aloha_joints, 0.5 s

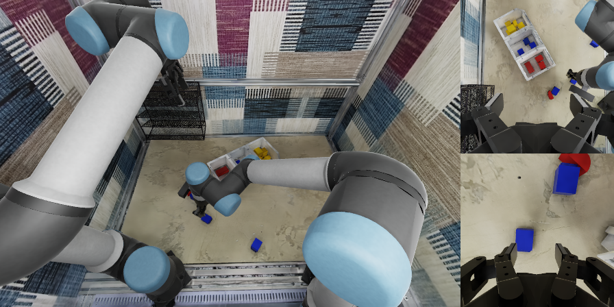R joints -186 -74 117 -134 -91 -15, 246 158 85, 3 0 -100, 89 -46 3, 51. L joints -155 -96 75 -75 -105 67, 440 199 520, 0 -28 -96, -100 0 0, 85. Camera -106 57 884, 63 -1 -77, -2 -100 -1
[-2.700, -1.677, 1.311, -1.314, -1.831, 1.162, 1.00, -3.251, -1.299, 2.039, -2.335, -1.594, -0.260, 0.60]

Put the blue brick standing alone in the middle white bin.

[-2.700, -1.677, 1.311, -1.314, -1.831, 1.162, 1.00, -3.228, -1.278, 2.048, -2.340, -1.570, -0.161, 0.60]
